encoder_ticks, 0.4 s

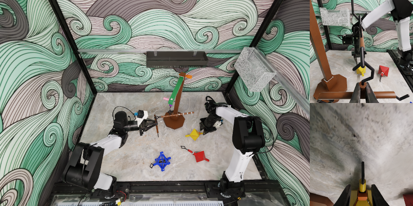R joints 4 111 76 -59 -9 76, 335 -257 36, -5 15 -99, -96 -30 1, 32. L joints -15 83 34 48 67 2, 280 65 230, 13 -99 -1, -99 -13 -1, 10. Camera -135 75 876, 65 -1 -76, -1 -100 1
2090,3312,2917,1379,1946,2915,32,1874,2997,2435,2590,2808,2067,10

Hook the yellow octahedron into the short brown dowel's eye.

2101,3317,2891,1409,1944,2918,32,1874,2997,2435,2590,2808,2067,0
